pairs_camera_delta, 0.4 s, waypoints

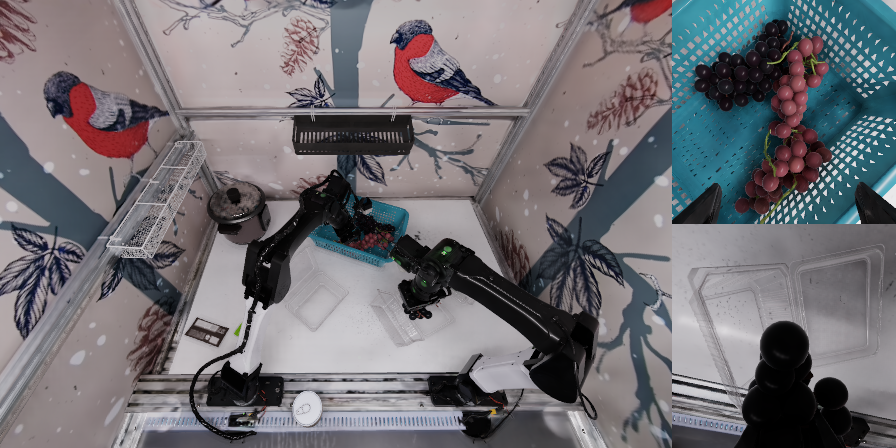R 212 212 736, 2 58 82, 96 -24 15, 25. L 52 19 941, 45 35 82, 42 73 -54, 84. Camera 880, 0 -64 -77

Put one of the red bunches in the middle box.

R: position x=-2 y=-3 z=+0 rotation rx=+1.9 ry=-1.1 rz=+1.5 grip=-7 | L: position x=+9 y=-2 z=-2 rotation rx=+1.3 ry=+6.2 rz=+3.0 grip=+1
